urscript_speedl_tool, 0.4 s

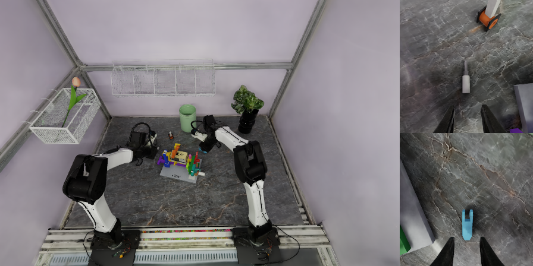R 28 824 566, -29 93 22, 56 -2 83, 33. L -267 835 549, 20 80 57, 95 -1 -33, 30. Camera 878, 0 77 63, 100 0 0

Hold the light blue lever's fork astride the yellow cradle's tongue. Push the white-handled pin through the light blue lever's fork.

speedl(in_tool([0.000, 0.000, 0.000, 0.00, 0.00, 0.00]), a=5) # right
rq_move(163) # right
speedl(in_tool([0.000, -0.002, 0.000, -0.01, 0.00, 0.00]), a=5) # left
rq_move(172) # left
